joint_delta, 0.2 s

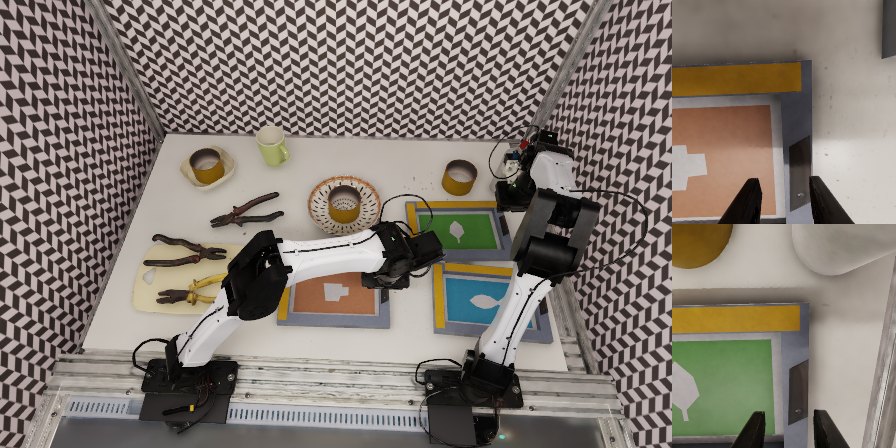R joints -18 119 98 -57 -5 -20, 428 -435 81, 20 0 -98, 3 -100 1, 28. L joints -68 132 113 -66 -17 -67, 226 -110 65, 29 2 -96, 1 -100 -2, 28. Camera -191 -28 926, 55 3 -84, 4 -100 -1

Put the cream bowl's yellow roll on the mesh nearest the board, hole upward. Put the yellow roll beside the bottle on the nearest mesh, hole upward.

R548478487516497559500 L551413400538495550499
